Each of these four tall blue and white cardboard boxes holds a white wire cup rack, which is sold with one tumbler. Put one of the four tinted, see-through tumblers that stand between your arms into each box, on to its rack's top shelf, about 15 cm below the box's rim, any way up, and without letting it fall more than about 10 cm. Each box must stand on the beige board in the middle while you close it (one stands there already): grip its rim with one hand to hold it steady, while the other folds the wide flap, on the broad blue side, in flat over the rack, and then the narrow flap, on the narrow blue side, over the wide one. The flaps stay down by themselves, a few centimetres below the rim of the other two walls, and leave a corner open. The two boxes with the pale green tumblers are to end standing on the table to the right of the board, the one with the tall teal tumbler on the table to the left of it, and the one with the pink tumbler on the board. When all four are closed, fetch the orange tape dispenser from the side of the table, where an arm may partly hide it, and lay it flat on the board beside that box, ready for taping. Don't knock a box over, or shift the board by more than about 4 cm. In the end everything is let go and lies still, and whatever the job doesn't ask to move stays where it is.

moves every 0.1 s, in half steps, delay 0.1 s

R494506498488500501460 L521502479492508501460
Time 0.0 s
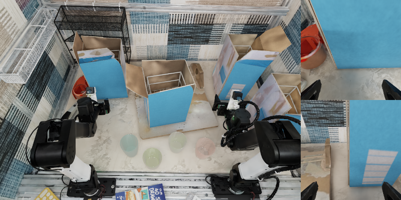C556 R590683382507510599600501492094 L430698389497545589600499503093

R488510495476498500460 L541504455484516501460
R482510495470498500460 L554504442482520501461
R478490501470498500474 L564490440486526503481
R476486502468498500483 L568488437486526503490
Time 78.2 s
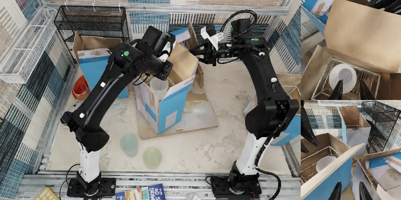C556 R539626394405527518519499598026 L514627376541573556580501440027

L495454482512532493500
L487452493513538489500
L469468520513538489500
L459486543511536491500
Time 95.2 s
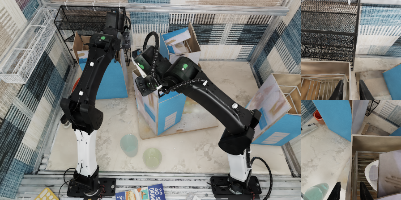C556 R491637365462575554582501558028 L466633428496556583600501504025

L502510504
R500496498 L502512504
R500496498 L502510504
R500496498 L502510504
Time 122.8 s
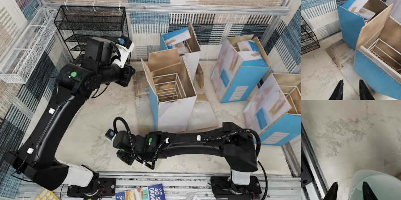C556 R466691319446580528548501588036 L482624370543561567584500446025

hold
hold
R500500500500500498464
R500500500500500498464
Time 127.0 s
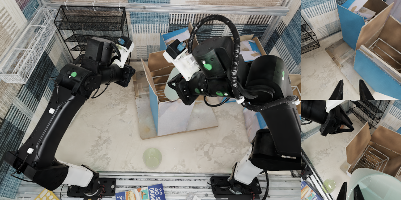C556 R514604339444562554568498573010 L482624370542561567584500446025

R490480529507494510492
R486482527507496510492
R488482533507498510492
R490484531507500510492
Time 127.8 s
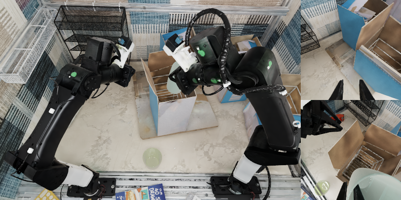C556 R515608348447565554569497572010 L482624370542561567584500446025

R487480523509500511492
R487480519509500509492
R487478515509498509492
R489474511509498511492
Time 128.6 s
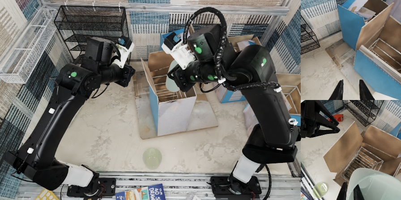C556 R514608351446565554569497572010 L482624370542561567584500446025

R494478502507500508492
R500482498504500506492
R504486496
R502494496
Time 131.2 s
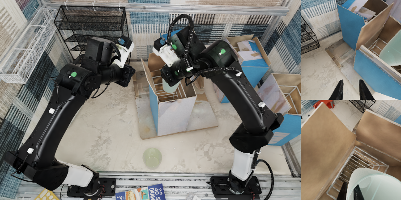C556 R511629367458578546574500567010 L482624370542561567584500446025

R492576531489502493492
R492560527494502496492
R493552520
R495536516498500500492
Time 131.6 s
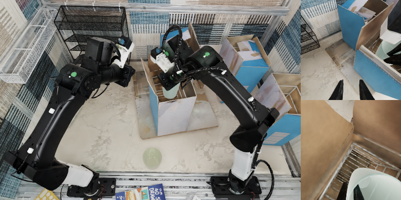C556 R510642371464584541575500566010 L482624370542561567584500446025

R499522512
R501508508502500504492
R502512506
R502514504500500500492
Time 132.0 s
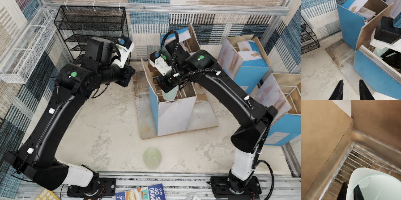C556 R510648372465585540575500566010 L482624370542561567584500446025

R502514504
R504514504
R504514502
R504506502
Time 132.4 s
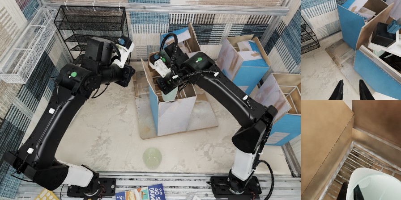C556 R509651372466585539575500566010 L482624370542561567584500446025

R504498504
R504496504
R506496502
R506498502
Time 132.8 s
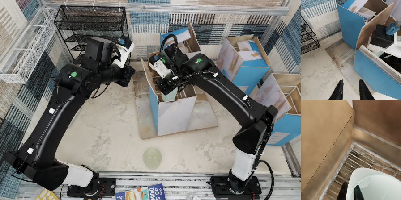C556 R509651372465585540575500566010 L482624370542561567584500446025

R506498502
R506500502
R502500500
hold
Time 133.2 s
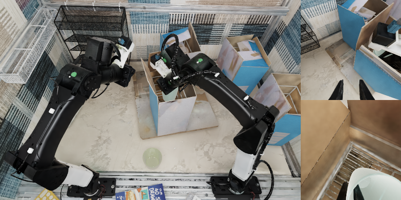C556 R510651373465585540576500565010 L482624370542561567584500446025

hold
hold
R500500498498498498520
R500500500498500498520
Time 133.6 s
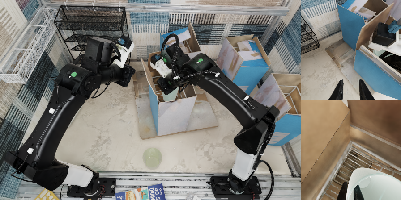C556 R510651372465585540576500566011 L482624370542561567584500446025

R500500500498500498516
hold
R500506498
R500510498
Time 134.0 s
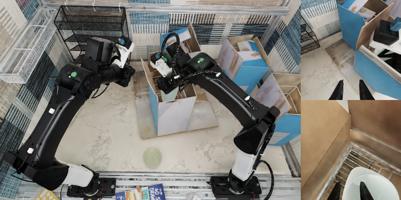C556 R510650373464584541575500566028 L482624370542561567584500446025

R504514496496500496500
R506518494494500494500
R509498487494500494500
R511476483496500496500
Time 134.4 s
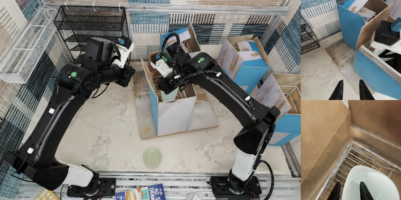C556 R511650372465585540575500566028 L482624370542561567584500446025

R507440482502498500500
R505422478504498504500
R502410470511496507500
R501408460513494507500
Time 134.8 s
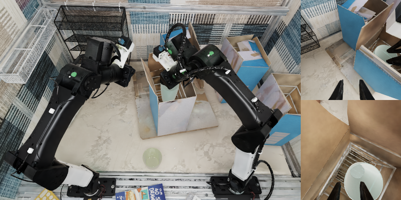C556 R512637370462581544575500566028 L482624370542561567584500446025

R503412450515496509500
R505410448519498513500
R515434461517510513500
R526436472517520515500
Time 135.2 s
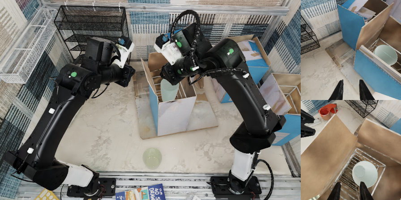C556 R511621364453574549572500569028 L482624370542561567584500446025

R547444487519534517500
R558454500519542519500
R569480515517550517500
R572490529519554519500
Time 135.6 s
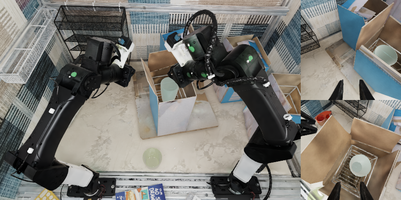C556 R519615359457568559580499560028 L482624370542561567584500446025

R571506543517556519500
R570516552517558517500
R551508547517546515500
R541520543515540513500
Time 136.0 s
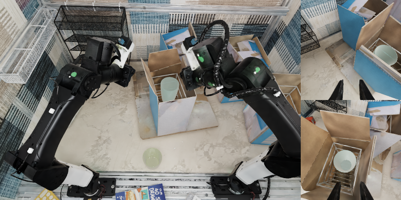C556 R530620362470565570592499540028 L482624370542561567584500446025

R539530542515538511500
R532522534513530509500
R520520529511524509500
R510518525513518509500
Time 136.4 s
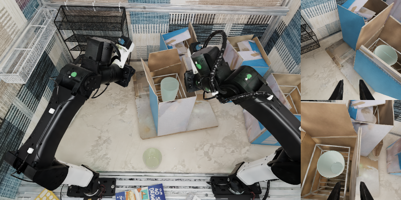C556 R535628367480563575596499526028 L482624370542561567584500446025

R509514519511514507500
R509516519508512505500
R507510520511510507500
R507516518508510505500
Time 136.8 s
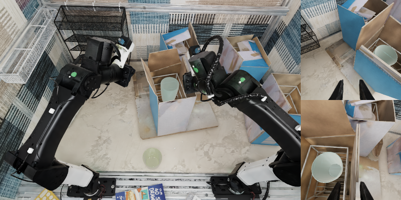C556 R535632368482563575597499524028 L482624370542561567584500446025

R507510514508508505500
R507502514508508505500
R507502514508508505500
R509504511508508505500
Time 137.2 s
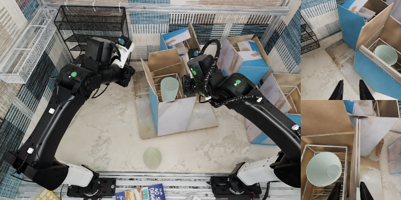C556 R535636369483563576597499523028 L482624370542561567584500446025

R509508511506508506500
R509508509506506504500
R507506510506506506500
R507502508506506506500
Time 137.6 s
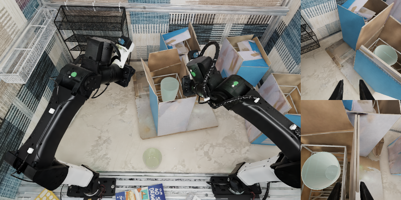C556 R535639370483563576597499522028 L482624370542561567584500446025

R504496506506506506500
R504492506506506506500
R506492506506506506500
R506492506506506506500
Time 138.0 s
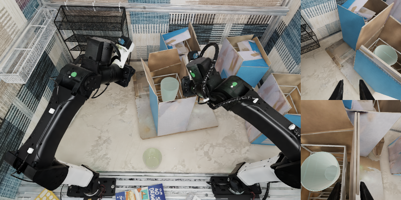C556 R535640371483563576598499522028 L482624370542561567584500446025

R506492504506504504500
R506494504506504504500
R506494504504504502500
R504498504
